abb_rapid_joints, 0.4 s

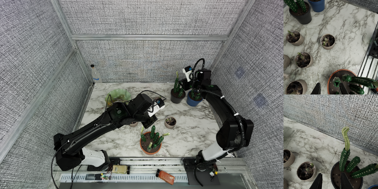R joints 3 93 85 -24 -22 -13, 475 -216 290, 77 41 -50, 47 -88 0, 27. L joints -59 76 87 -57 1 3, 177 1 310, 33 -61 -72, -89 -46 -1, 27. Camera -134 70 876, 64 0 -77, 0 -100 1
T_ROB_R: MoveAbsJ [3.4,92.8,84.6,-23.6,-21.9,-12.7], vmax, fine, tool0;
T_ROB_R: g_MoveTo 27.3;
T_ROB_L: MoveAbsJ [-59.5,76.1,86.5,-56.6,1.2,3.2], vmax, fine, tool0;
T_ROB_L: g_MoveTo 26.8;

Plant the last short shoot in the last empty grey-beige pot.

T_ROB_R: MoveAbsJ [3.4,94.9,90.7,-21.1,-17.9,-7.9], vmax, fine, tool0;
T_ROB_R: g_MoveTo 27.7;
T_ROB_L: MoveAbsJ [-81.5,54.0,67.9,-52.9,-16.5,-13.3], vmax, fine, tool0;
T_ROB_L: g_MoveTo 27.8;
